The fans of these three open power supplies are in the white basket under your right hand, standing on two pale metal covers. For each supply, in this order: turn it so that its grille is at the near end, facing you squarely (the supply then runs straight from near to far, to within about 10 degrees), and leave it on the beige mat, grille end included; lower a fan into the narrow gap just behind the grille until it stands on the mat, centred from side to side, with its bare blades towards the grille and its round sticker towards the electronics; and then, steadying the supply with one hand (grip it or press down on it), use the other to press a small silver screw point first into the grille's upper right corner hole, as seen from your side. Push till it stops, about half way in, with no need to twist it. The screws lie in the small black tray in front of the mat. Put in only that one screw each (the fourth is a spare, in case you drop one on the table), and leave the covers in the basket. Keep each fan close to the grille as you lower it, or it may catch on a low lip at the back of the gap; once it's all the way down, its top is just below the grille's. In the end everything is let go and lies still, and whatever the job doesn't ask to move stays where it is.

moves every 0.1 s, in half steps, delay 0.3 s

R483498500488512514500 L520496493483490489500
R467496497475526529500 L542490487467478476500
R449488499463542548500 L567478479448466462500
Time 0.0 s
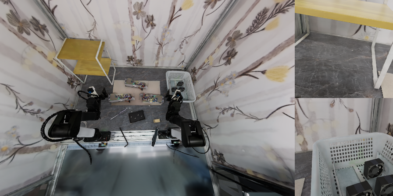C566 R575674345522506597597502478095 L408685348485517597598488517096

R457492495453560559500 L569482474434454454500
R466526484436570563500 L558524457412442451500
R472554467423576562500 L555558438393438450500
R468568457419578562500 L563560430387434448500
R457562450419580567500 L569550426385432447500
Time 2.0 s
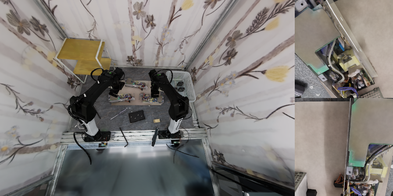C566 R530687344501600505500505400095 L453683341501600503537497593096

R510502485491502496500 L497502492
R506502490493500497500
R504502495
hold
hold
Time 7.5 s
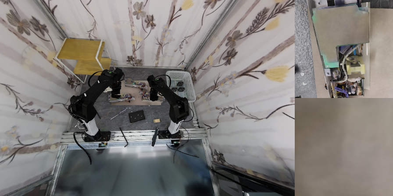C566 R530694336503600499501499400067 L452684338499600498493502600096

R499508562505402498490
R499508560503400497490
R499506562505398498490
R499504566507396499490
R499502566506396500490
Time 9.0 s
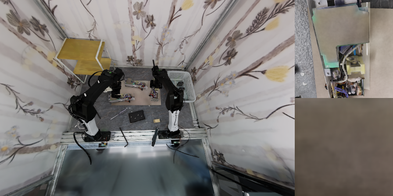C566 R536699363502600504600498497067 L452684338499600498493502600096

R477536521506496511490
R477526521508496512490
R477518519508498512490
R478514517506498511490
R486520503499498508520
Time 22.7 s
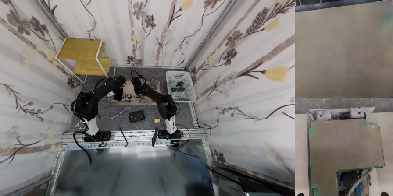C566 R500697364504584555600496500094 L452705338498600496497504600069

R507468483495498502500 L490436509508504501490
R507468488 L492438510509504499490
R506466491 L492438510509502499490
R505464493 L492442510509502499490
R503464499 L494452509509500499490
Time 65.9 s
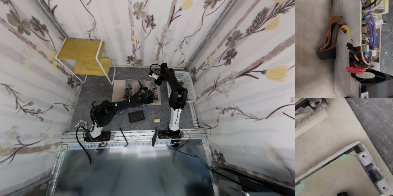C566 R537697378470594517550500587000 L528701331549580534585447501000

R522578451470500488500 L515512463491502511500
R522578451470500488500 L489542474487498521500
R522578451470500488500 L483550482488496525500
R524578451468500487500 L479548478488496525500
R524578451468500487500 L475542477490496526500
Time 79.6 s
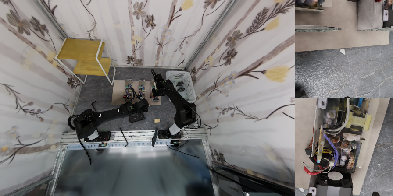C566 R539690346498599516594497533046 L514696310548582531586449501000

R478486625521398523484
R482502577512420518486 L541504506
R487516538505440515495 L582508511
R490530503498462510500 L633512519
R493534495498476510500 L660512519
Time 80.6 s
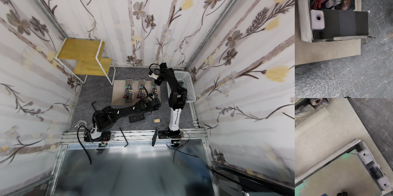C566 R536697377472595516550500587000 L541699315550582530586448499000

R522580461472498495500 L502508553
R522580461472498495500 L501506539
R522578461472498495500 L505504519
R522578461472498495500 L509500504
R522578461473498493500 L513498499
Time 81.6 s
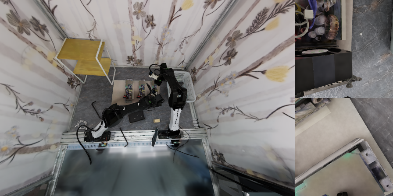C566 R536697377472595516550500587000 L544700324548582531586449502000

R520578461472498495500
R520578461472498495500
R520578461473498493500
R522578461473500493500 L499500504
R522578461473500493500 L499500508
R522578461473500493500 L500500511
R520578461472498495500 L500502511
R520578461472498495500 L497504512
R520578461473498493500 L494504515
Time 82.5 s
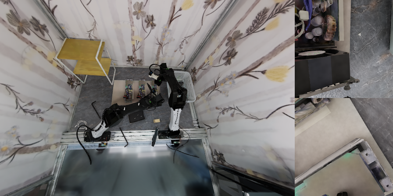C566 R536697377472595516550500587000 L545701325548582531586449501000

R522578461473498493500 L491500527504498500500
R522578461473498493500 L489494537506494500500
R520578461473498493500 L487490542509490499500
R522578461473500493500 L488486547510488497500
R520578461473498493500 L485486548512488498500
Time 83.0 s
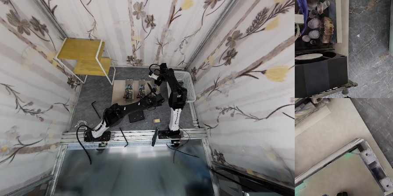C566 R536697377472595516550500587000 L545701326548582531586449500000

R520578461472500495500 L484484556514484497500
R520578461472498495500 L480480565517482496500
R522578461473498493500 L478476575519480495500
R522578461473500493500 L478476575519480495500
R522578461473500493500 L478476575519480497500
R522578461473498493500 L479476573519480497500
R520578461472498495500 L479476573519480495500
R520578461472498495500 L484486545514486497500
R522578461473500493500 L490494520507492499500
R522578461473500493500 L496500500503498499500
R522578461473500493500 L495496485502498501520
R520578461473498493500 L496492473502498501520
R520578461472498495500 L495490465500498500516
R520578461472500495500 L496486455
R522578461473500493500 L503472456497500497500
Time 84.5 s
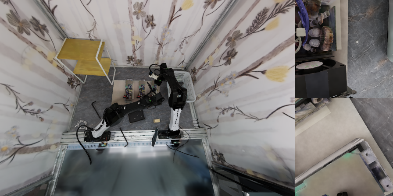C566 R536697377472595516550500587000 L545701328548581533586449500019

R522578461473500493500 L508460454500502496500
R522578461473498493500 L509454456499502493500
R520578461473498493500 L504454458499502493500
R520578461473498493500 L501458460
R522578461473500493500 L499464459
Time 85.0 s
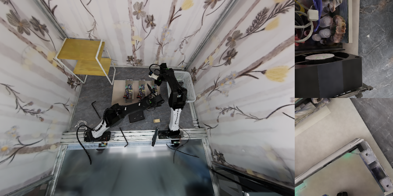C566 R536697377472595516550500587000 L544703324546583532587452501020

R520578461472500495500 L500468463
R520578461472500495500 L500470468
R520578461472498495500 L499470471
R522578461473498493500 L499468476
R520578461473500493500 L499468476
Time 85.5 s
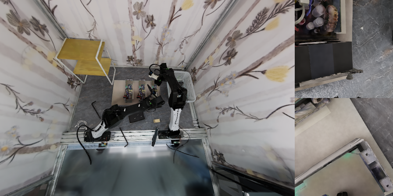C566 R536697377472595516550500587000 L544702322546583532587451501020

R522578461473500493500 L499468476
R522578461473500493500 L500470478
R520578461472498495500 L502480486
R520578461472498495500 L499498493
R520578461473500493500 L494512498
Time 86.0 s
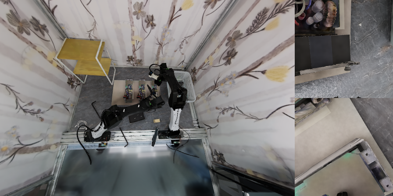C566 R536697377472595516550500587000 L545698320548582532586449501020

R522578461473500493500 L494514500
R522578461473498493500 L496512500
R520578461473498493500 L497508501
R520578461472498495500 L499506502
R520578461472500495500 L499506502
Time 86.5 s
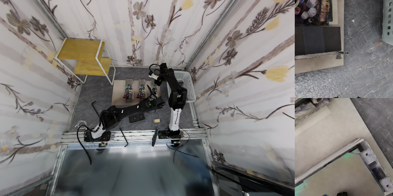C566 R536697377472595516550500587000 L545697318549582532586449501020

R522578461473500493500 L499506502
R522578461473500493500 L499506502
R522578461473500493500 L500506500
R520578461473500493500 L500506500
R520578461472500495500 L500506500
R520578461472500495500 L500504500
R520578461473498493500 L500506500
R522578461473500493500 L500504500
R522578461473500493500 L500504500
R520578461473500493500 L500504500
R514552476483498500500 L466504478499514519500
R506526491492498503500 L430506454497526535500
R503482499498498506500 L384504423495542556500
R500438506501496507500 L354486402493554566500
R507414505498522506500 L348470391493558564500
R514402503495546502500 L347472388492558562500
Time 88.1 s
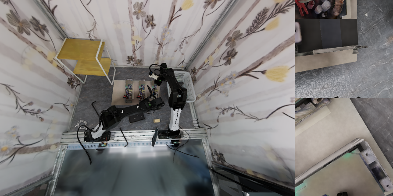C566 R536697377472595516550500587000 L536702315538589527592462495020

R527420487483572500500 L355492399494548553500
R538428481478588495500 L367508414494538547500
R561430477481594494514 L404518444496524531500
R580442474481596494508 L442518468499516519500
R621462462483582495518 L473506487501508507500
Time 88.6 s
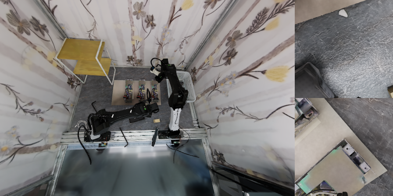C566 R539683379477595521571501571000 L511700296511598514594494467020

R656462461491568496511 L489496496501506503500
R686462461499556497523 L497488497
R691460460505546498515 L497484497
R676462465510538497523 L495484496
R664466473512532498515 L495484496
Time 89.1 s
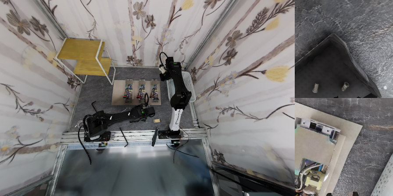C566 R560680374491598517595503530027 L504704292504599512592502461020

R661478476510530497525 L495486496
R663486475510528496517 L495488496
R626526477508518497512 L496492499
R588566484508508497500 L496498499
R543572496507500499500
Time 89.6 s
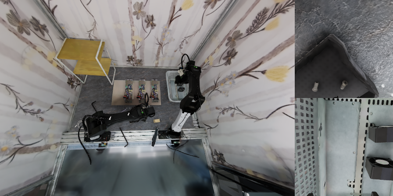C566 R595678367499598520600501501065 L504702292505599513592500460020

R516552513514494497500
R511508526519494495500
R510488523517496496500
R510472519516496498500
R507470514513496499500
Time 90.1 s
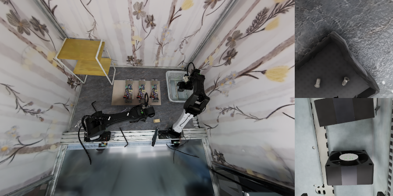C566 R606695363500599517600501495068 L503702292504599513592501460020

R505470509512496498500
R504472506509496499500
R500472504509496499500
R499478502506498500500
R499488502
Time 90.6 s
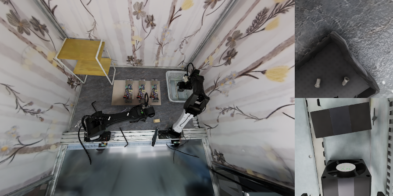C566 R607694365501598521600500496068 L503702292504599513592501460020

hold
R502504501
R503506499
R503506499
R503504499
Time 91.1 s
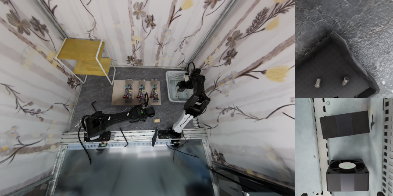C566 R606691365501597524600500498068 L503702292504599513592501460020

R503506499
R503504499
R500504500
R500504500
R500504500
R500504500
R500504500
R500504500
R500504500
R500504500
R500504500
R500504500 L486506503500510500500
R500504500 L474510507500522500500
R500504500 L455516510500534500500
L448514511501540498500
L456506517500540496500
L468504515500538494500
L485502509499528493500
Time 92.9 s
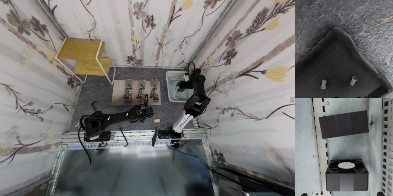C566 R606691365501597524600500497068 L497705292502599512586504449020

L493502501499518493500
L500498500499510493500
L498498499499506493500
L496496499498504495500
L496498499498502495500
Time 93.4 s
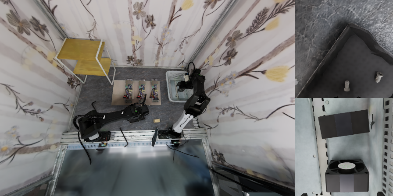C566 R606691365501597524600500497068 L494706294505599512577504437020

L498496499
hold
hold
hold
hold
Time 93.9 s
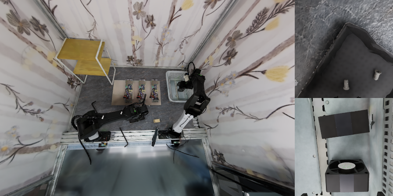C566 R606691365501597524600500497068 L494705294508599511576501435020

R507510499 L499508502
R513520499 L500514504500498500500
R513520499 L500514504
R510520497 L503514503
R504516495 L502516501
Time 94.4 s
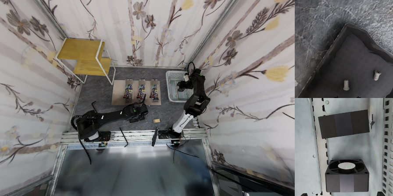C566 R607691365501597524600500497068 L494706294508599511576501436020

R500520494 L500518500
R500526494 L498522499
R499526493 L500518500
R500526496 L500516500
R500526496 L498516499
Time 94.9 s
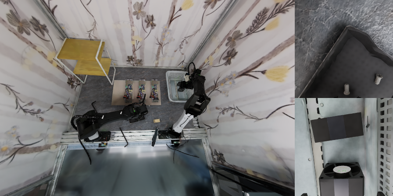C566 R608693366501597524600500496068 L494707294510599512577500436020

R500526496 L498516499
R498528495 L498516499
R500528496 L498514499
R500526496 L496514499
R500522496 L498508499
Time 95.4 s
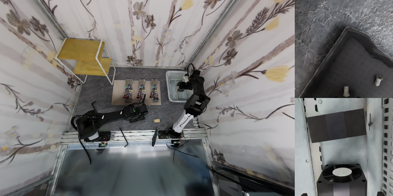C566 R608696366501597524600500496068 L494707294510599512577500436020

R498516495
R498514495
R499514493
R499512493
R498510495
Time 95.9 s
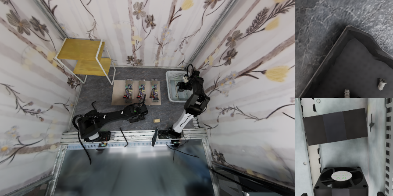C566 R608697366501597525600500496068 L494709294508599511577501436020

R499504497
hold
hold
hold
hold
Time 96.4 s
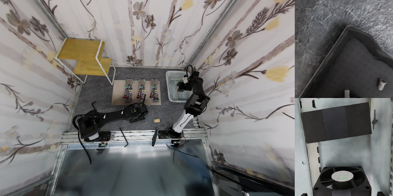C566 R608699365501597524600500497068 L494709294508599511577501436020

R500500500500502500478 L498506499499498504500
R502498501500502500478 L496510499
R502498501499502502487 L498510499
R503498499499502502493 L498510499
R500458500502502501493 L498510499499500504486
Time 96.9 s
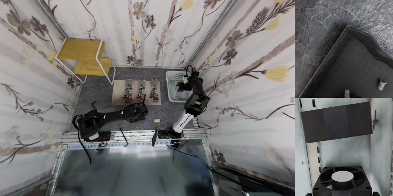C566 R608699365501597524600500497054 L494709294508599511577501436020

R500418500504500500493 L498510499499500504486
R502364501507500499490 L496510499499500504493
R501320503510500496490 L494510498
R471310486510500497490 L494484498
R436322466 L493458497
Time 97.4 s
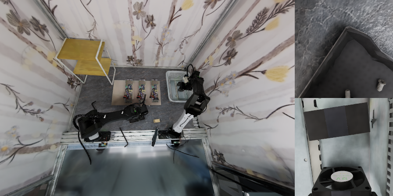C566 R608693366501597524600500497054 L494709294508599511577501436005

R383384438495498507490 L475446498501482498500
R340428427492498510490 L460434499506464490500
R319460420489498511490 L433438501511438478500
R323472426492502510490 L408446504516420472500
R335480438494506509490 L401458510519410469500
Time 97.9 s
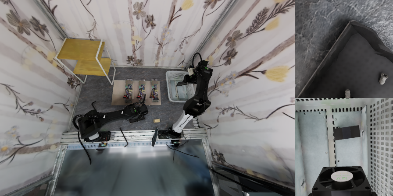C566 R597667364500596529600500499054 L492706294506599510580501440005

R342488438496508509490 L410466515522406468500
R345492442499510508490 L434468519521418470500
R344492443503510510490 L451472519519430473500
R346494449507510509490 L475476520516454481500
R346498453509512510490 L489480517513472488500
